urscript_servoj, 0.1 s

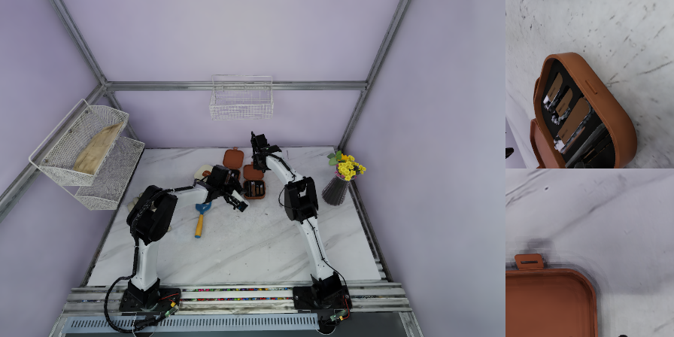R joints 21 144 131 -49 11 18, 572 -118 57, 50 -1 -87, -1 -100 1, 21. L joints -30 121 76 -1 24 109, 426 -22 44, 35 -68 -65, -37 54 -76, 0. Camera -119 -56 883, 63 -1 -78, -1 -100 0
servoj([0.3645, 2.5109, 2.2940, -0.8486, 0.1941, 0.3214]) # right
rq_move(198) # right
servoj([-0.5201, 2.1123, 1.3314, -0.0143, 0.4211, 1.8960]) # left
rq_move(255) # left

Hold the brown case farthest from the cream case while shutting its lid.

servoj([0.3576, 2.5418, 2.2852, -0.8276, 0.1693, 0.3054]) # right
rq_move(196) # right
servoj([-0.5196, 2.1380, 1.2875, 0.0390, 0.4139, 1.8779]) # left
